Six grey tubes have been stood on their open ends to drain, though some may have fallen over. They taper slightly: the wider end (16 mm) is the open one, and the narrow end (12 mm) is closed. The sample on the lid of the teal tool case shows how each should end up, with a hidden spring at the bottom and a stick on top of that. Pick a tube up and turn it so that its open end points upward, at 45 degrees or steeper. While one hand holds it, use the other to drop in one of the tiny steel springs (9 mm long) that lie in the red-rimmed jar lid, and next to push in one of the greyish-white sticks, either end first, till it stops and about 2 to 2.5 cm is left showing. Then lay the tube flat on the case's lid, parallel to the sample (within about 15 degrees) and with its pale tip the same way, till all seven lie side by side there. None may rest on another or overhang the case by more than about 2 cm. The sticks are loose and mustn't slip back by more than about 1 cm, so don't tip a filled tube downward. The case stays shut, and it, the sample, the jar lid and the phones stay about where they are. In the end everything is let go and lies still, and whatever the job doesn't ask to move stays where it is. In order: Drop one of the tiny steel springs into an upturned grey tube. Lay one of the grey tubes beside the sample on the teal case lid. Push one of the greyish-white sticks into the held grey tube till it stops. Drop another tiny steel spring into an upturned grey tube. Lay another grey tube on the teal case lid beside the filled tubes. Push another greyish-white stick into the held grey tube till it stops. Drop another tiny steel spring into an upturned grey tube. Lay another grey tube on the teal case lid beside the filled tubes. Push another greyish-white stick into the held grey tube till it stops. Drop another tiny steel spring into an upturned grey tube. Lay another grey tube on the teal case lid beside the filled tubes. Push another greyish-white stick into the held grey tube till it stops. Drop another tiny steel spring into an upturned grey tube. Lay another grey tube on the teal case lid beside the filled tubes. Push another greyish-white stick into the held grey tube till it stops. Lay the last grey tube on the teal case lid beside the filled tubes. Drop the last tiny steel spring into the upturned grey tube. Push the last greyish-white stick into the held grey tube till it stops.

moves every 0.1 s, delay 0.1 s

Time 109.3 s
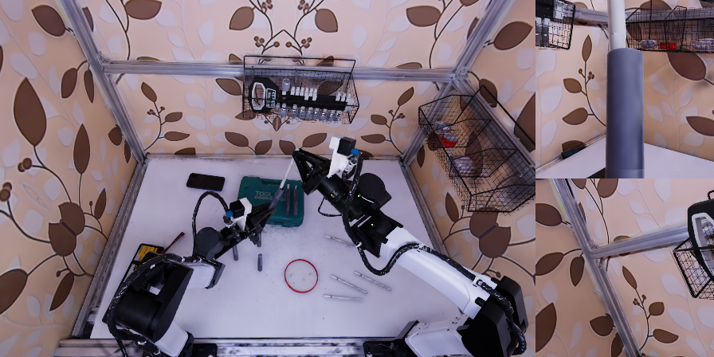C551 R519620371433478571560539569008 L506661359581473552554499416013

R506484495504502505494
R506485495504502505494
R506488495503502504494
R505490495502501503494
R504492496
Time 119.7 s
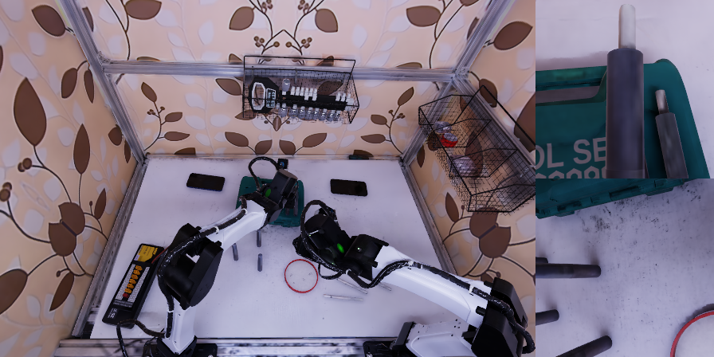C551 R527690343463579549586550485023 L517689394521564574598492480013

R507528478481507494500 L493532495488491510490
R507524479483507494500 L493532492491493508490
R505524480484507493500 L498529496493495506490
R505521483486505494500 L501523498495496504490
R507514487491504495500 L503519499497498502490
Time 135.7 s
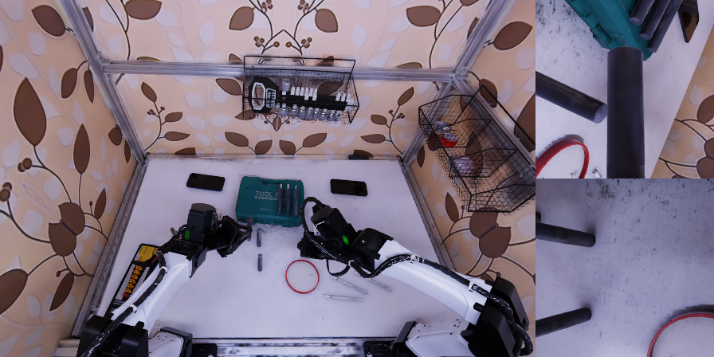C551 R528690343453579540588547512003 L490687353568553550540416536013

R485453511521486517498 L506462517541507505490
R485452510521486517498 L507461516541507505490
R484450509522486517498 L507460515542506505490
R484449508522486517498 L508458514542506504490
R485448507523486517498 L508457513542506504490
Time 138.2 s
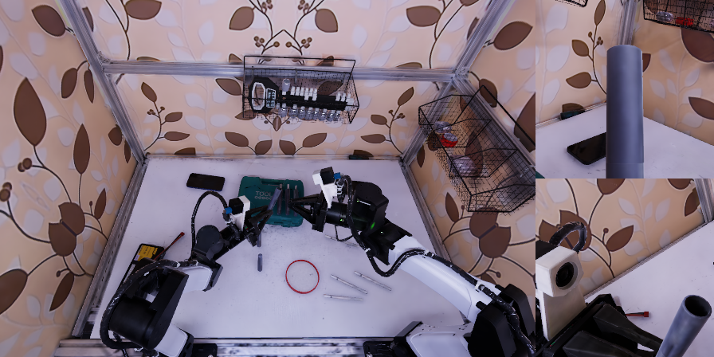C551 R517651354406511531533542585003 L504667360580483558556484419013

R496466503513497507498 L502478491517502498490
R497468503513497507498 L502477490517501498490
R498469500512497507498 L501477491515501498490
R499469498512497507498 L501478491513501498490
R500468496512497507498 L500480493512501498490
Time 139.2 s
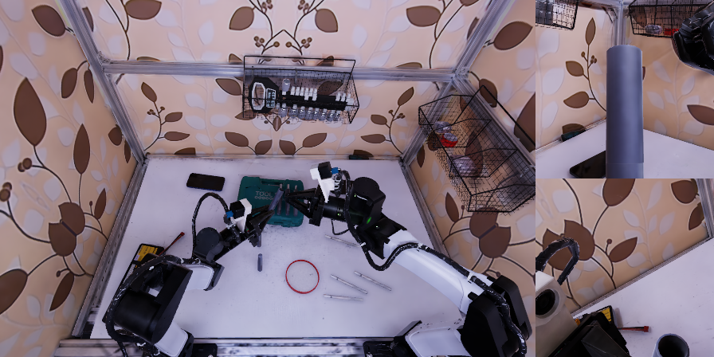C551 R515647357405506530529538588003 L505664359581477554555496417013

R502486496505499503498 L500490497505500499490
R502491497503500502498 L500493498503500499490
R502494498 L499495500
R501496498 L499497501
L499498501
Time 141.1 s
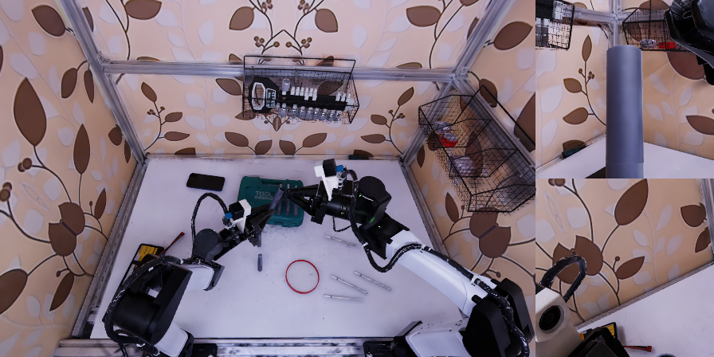C551 R515642356404500528527534590003 L505661358581473552554500416013

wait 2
R498497502 L499500498
R497493505 L498500496
R495493509 L499500496
R493493513 L499502497
R491499515 L499505498
R492504513 L499507499
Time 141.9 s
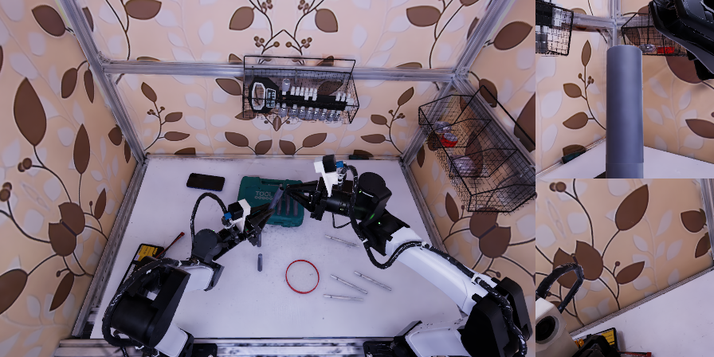C551 R514640357404500528527533590003 L505659357581471552554501416013

R494506510 L499507499
R495506508 L500506499
R495507508 L499506499
R495508509 L500506499
R496506508 L499505499
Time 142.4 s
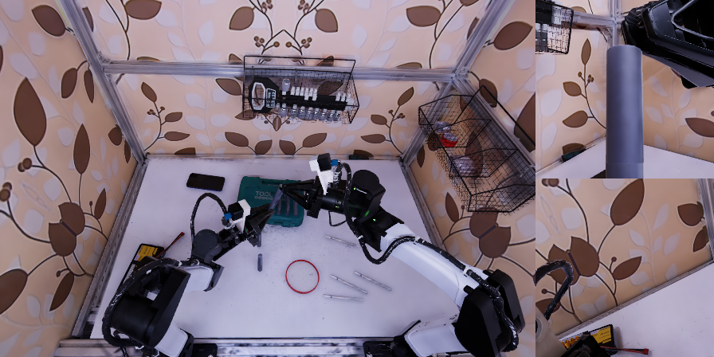C551 R513642360404502528527535590003 L505660357581472552554500416013

R497503506 L500503500
R497501505
R497501504
R498501504
R498502504
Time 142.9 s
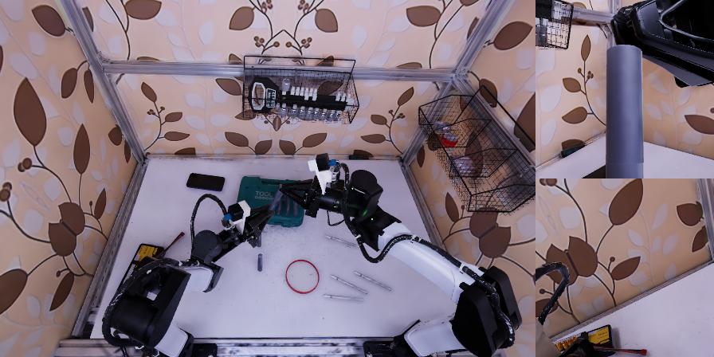C551 R512643361404501528527534590003 L505661357581473552554500416013

R499500502
hold
hold
hold
hold
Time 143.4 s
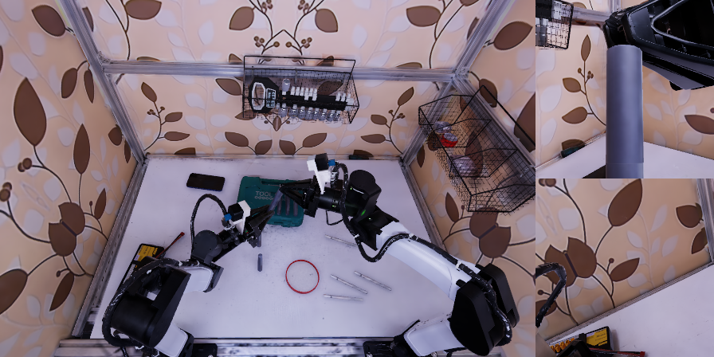C551 R512644361404501528527534590003 L505661357581473552554500416013

hold
R500500500500500500514
R500500500500500499511
R500500500500500500508
hold
hold
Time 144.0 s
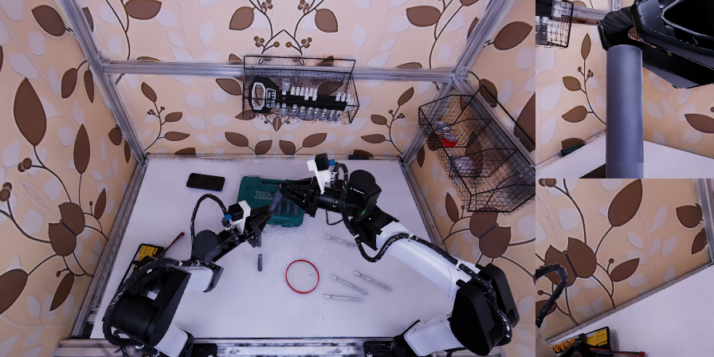C551 R512644361404501528527534590014 L505661357581473552554499416013

hold
R507498499
R513496497
R521504493499500495500
R526513488498500490500
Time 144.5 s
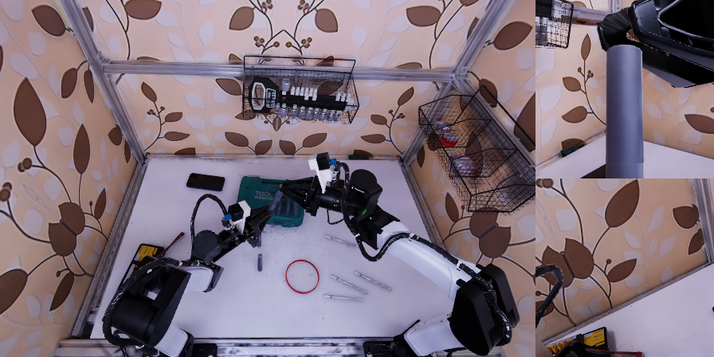C551 R513644362404501530528534590014 L505661357581473552554500416013

R527527481496499483500
R525542478494499478500
R517543482493499480500
R518549482492499479500
R522552481492499477500
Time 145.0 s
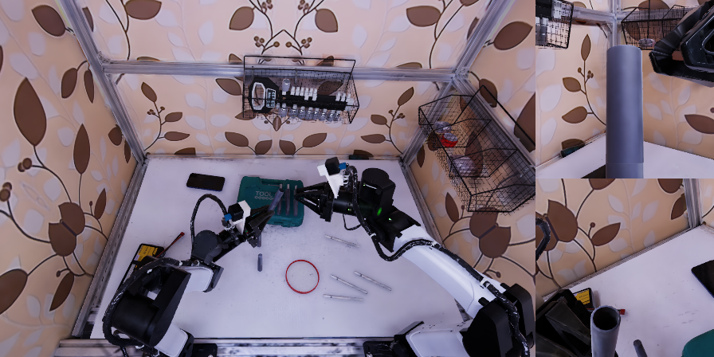C551 R522649359406517530534530589014 L505661357581473552554500416013

R521543483493500481500
R524541482494500479505
R526543480494499478505
R524536483495499481500
R527535482495499480500
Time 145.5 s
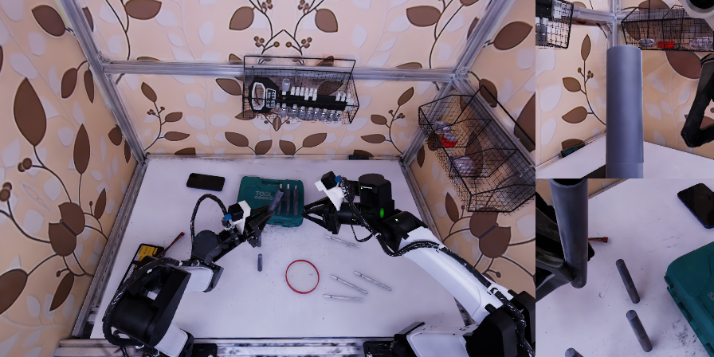C551 R529663354413541528541528587018 L505661357581473552554500416013

R529534480495499478500
R525526482496499482500
R528526481496498480500
R531527481496498479500
R527521483496498482500
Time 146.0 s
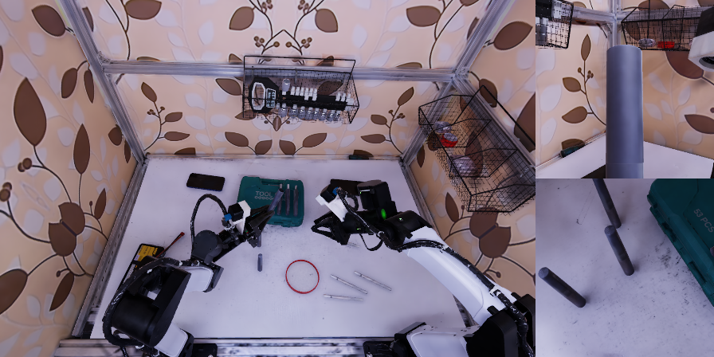C551 R537674351423559525546524586018 L505661357581473552554500416013

R530524482495498481500
R534526480494497479500
R529521483495497482500
R532524481494497480505
R535526480493496479505
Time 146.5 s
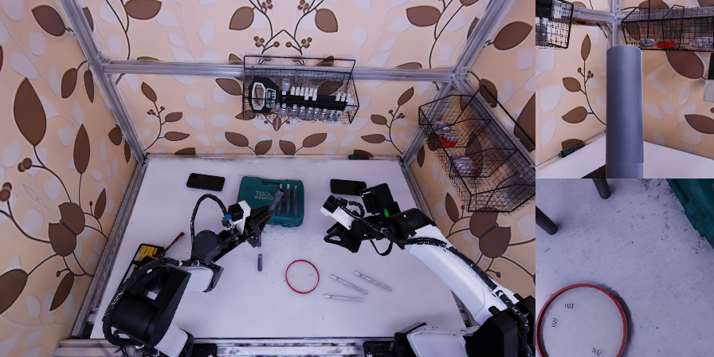C551 R548683347440577521550516585019 L505661357581473552554500416013

R530522482493497482500
R533524481492497480500
R536526480491496478500
R531521483492497482500
R535522481491496480500
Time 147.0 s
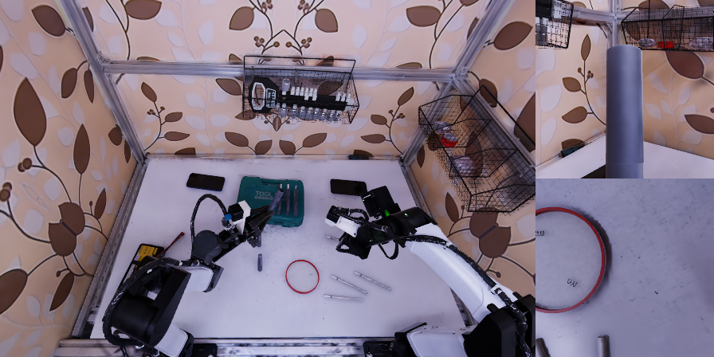C551 R559690343458589516550508586023 L505661357581473552554500416013

R538522480490496479500
R532519481491496482500
R533519480490496482500
R531517480490496483500
R531517479490497484500
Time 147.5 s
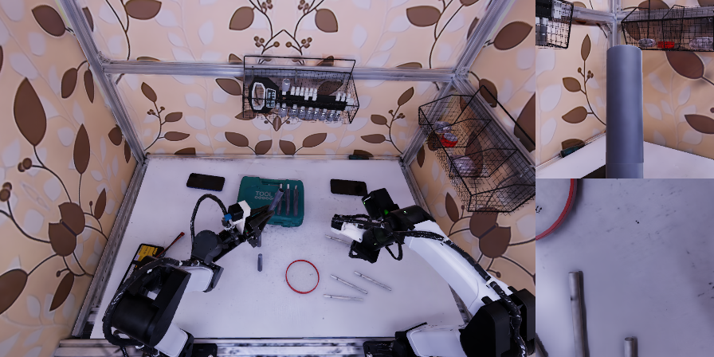C551 R569695341476597511549502587023 L505661357581473552554500416013

R527516480490497486500
R524514479490497487500
R522515478490497489500
R520514478490498490500
R518513478490498491500
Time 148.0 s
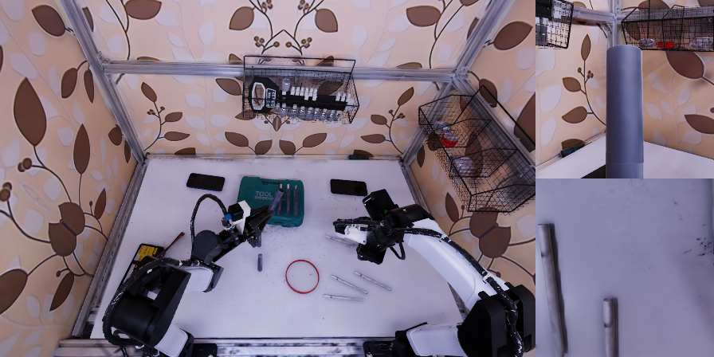C551 R576698341488599509548498588023 L505661357581473552554500416013

R517512479490498491500
R516513479489498492500
R517513478489498492500
R514512479490498493500
R511510479490498494500
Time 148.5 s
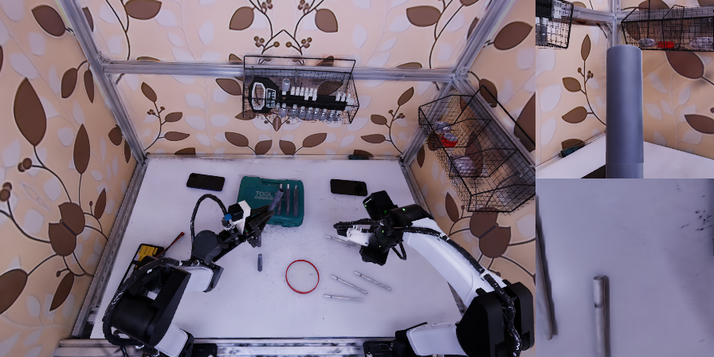C551 R580700340496600507547496588023 L505661357581473552554500416013

R509509480491499496500
R508508480491499497500
R507508480491499497500
R506508480491499497500
R505506482492499498500
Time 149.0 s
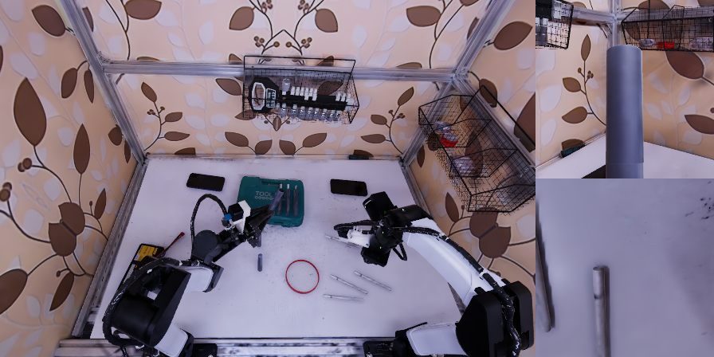C551 R581701339498600504547497588023 L505661357581473552554500416013

R504504488495499498500
R502502494
R501501498
hold
hold
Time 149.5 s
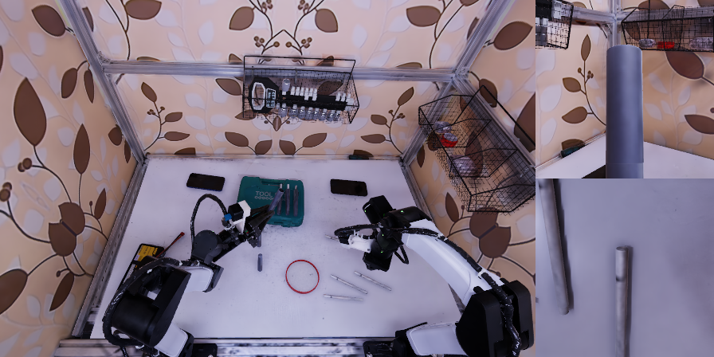C551 R583702335501600499546501589023 L505661357581473552554500416013

hold
R501514499
R503528499
R504538499
R503536506503500501500
R501530511505500502500
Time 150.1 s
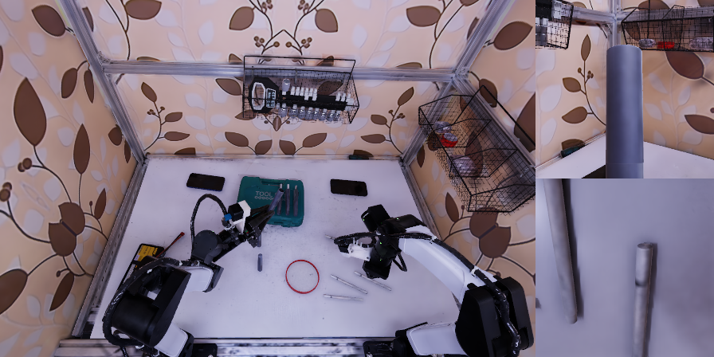C551 R584711331502600494546505589023 L505661357581473552554500416013

R500525513506500502500
R500520513506500502500
R499514512506500502500
R498511511505500502500
R497509510505500502500
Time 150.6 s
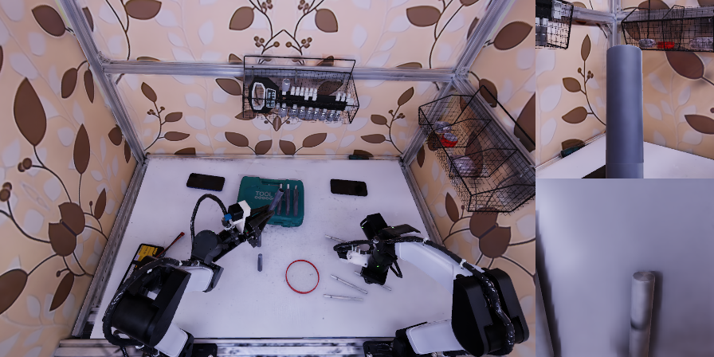C551 R586720331502600495546504589023 L505661357581473552554500416013

R498510509504500501500
R498509508503500501500
R498508508503500501500
R498508507503500501500
R498508507503500501500
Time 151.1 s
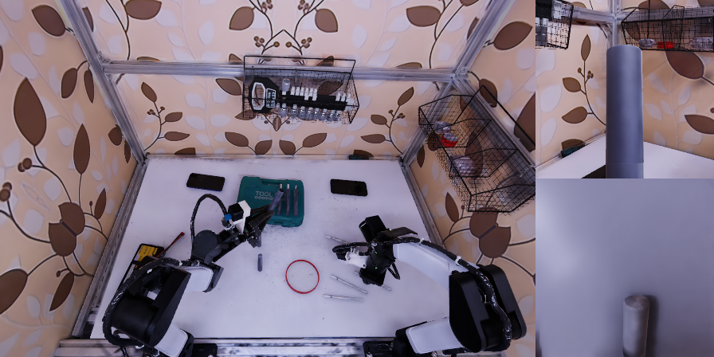C551 R585724332501600496546503589023 L505661357581473552554500416013

R498506506
R498503506
R498501506
R499501506
R499501505
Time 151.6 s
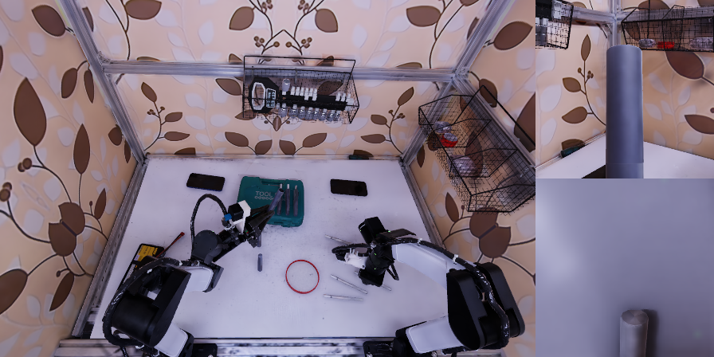C551 R585725332501600497546502589023 L505661357581473552554500416013

R499501505
R499501504
R499500503
hold
hold
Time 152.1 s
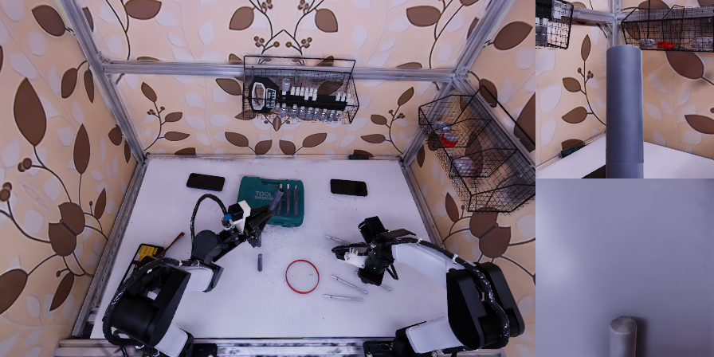C551 R585725333501600499546501589023 L505661357581473552554500416013

R500500500500500501478
R500500500500500500478
R499500500500500500492
R499500500500500500494
R499500500500500500494
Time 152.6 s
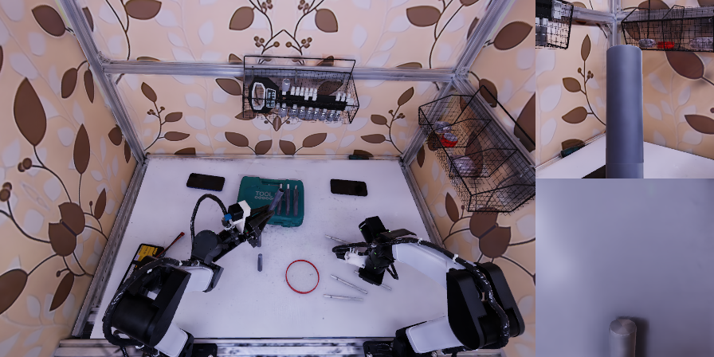C551 R585725333501600499546500589008 L505661357581473552554500416013

R500500500500500500494
R500492500
R500483500
R489469503503502506494
R479455509507505511493
R468446514511507517493
R460445514512508521493
R458446511511509523493
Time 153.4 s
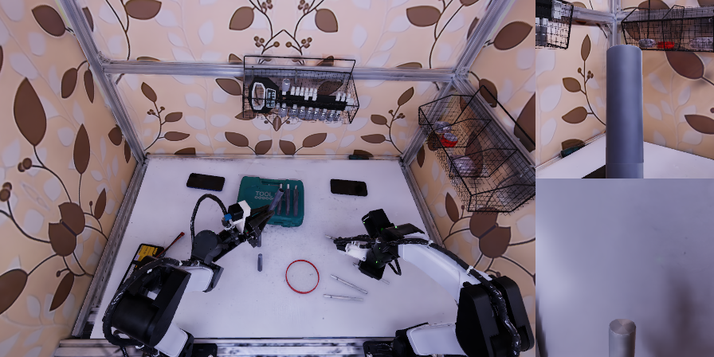C551 R580714337491599507549498587008 L505661357581473552554500416013

R457446511510510525493
R457442512511510526493
R457439514512510526493
R458436515513510527493
R458433517514510528493
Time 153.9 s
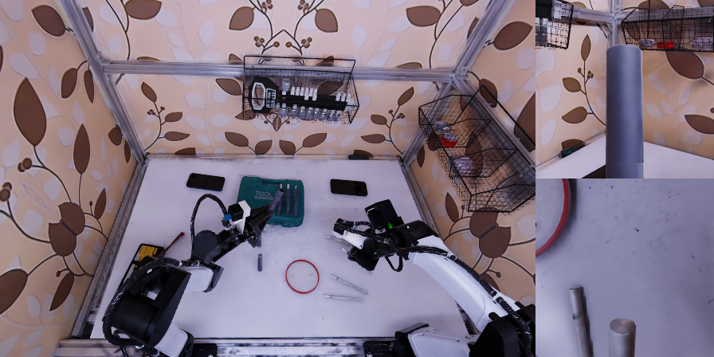C551 R566697340467592520558502582008 L505661357581473552554500416013

R459430519514510528494
R460426519515510529493
R461423520516509529493
R463421520516509530493
R465417520517509530493
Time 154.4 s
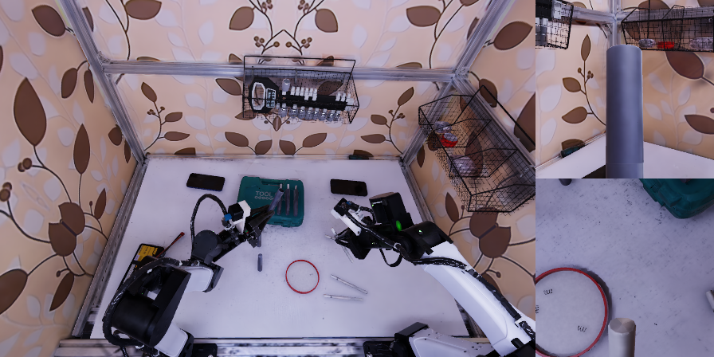C551 R554680344448578535565509576008 L505661357581473552554500416013

R474433516514507524493
R475430515515506524493
R476425515515507526493
R473414516518507529493
R479425513516505524493
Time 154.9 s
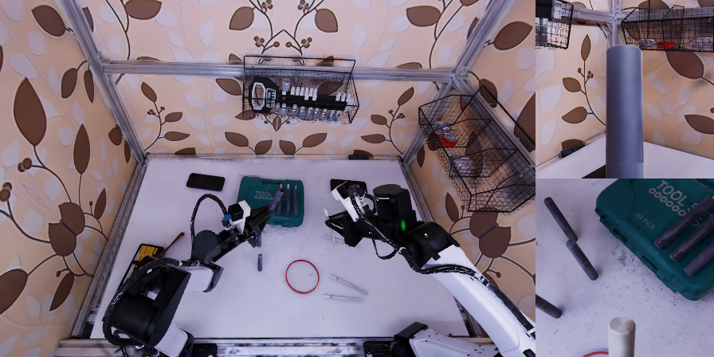C551 R543662349434558548568520570008 L505661357581473552554500416013

R481421513517506524493
R482417513517507526493
R486428510516506522493
R487423512516507524493
R487420513516508525493
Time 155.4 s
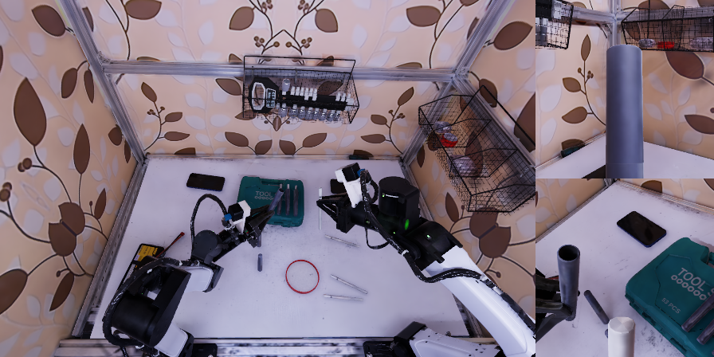C551 R536644352426536556566528569008 L505661357581473552554500416013

R490429511515507522493
R490424511516507524493
R491420511516508526493
R486415515516508527493
R491427511515506522493
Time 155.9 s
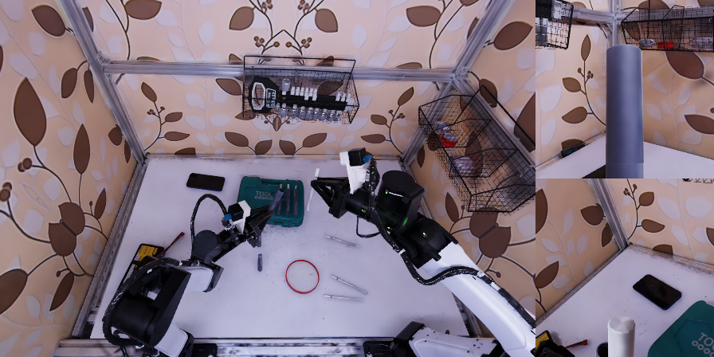C551 R529628356424515563564536568008 L505661357581473552554500416013

R492429514514506521493
R490442519511505517493
R485448524510504514493
R489460518508503510493
R494474512508503508493
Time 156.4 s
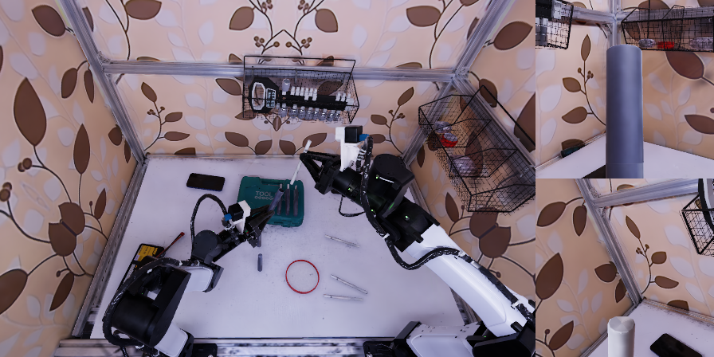C551 R522616365426501567561540568008 L505661357581473552554500416013

R498480505508502508493
R499479502508502508493
R500486501507501507493
R500493500506501506493
R501495500505501506493
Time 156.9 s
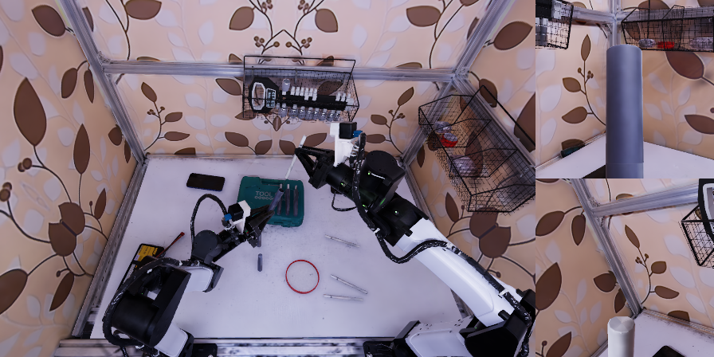C551 R520616368426498567561540568008 L505661357581473552554500416013

R502491498505501506493
R503486497506501506493
R503485497507501506493
R503486496507501506493
R504486496507501506493
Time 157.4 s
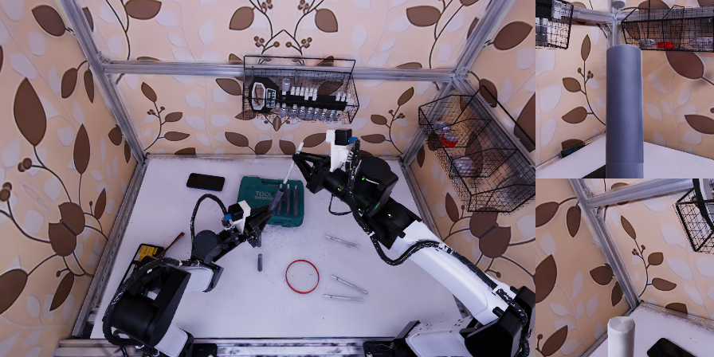C551 R519622369426499567561541568008 L505661357581473552554500416013

R504481496507501507493
R504477495507501507493
R505474495507501507493
R505475495507501507493
R505476495507501506493
